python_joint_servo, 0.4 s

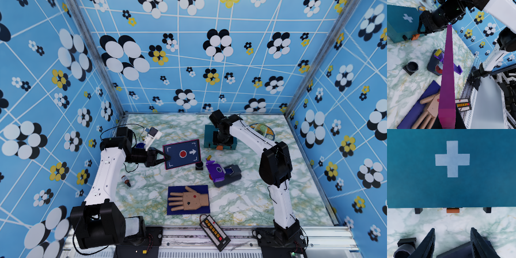R joints 31 126 114 -65 9 35, 428 -80 98, 26 -3 -97, -10 -100 1, 44. L joints 8 76 68 -74 66 36, 244 179 259, 16 -90 -40, -63 -41 66, 9. Camera -119 67 883, 64 0 -77, 1 -100 0
right.servo_j([0.549, 2.207, 1.983, -1.127, 0.161, 0.612])
right.gripper.move(0.044)
left.servo_j([0.131, 1.327, 1.190, -1.298, 1.158, 0.628])
left.gripper.move(0.009)

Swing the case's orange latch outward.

right.servo_j([0.549, 2.207, 1.983, -1.128, 0.163, 0.612])
left.servo_j([0.102, 1.221, 1.140, -1.388, 1.147, 0.265])
left.gripper.move(0.000)
